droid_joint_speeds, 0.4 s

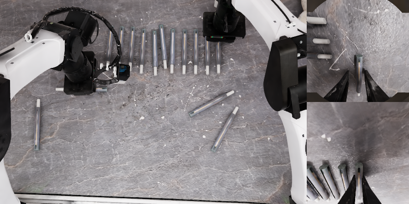R joints 17 145 124 -70 1 20, 466 -170 13, -1 -1 -100, -6 -100 1, 13. L joints -19 115 74 -48 5 71, 341 168 20, 0 -10 -100, -100 1 -1, 36. Camera 6 13 838, 33 -1 -94, -2 -100 0

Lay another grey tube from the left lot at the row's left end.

[0.01, 0.01, 0.04, -0.04, 0.01, 0.01, 0.73, 0.00, 0.00, 0.00, 0.00, 0.00, 0.00, 0.62]
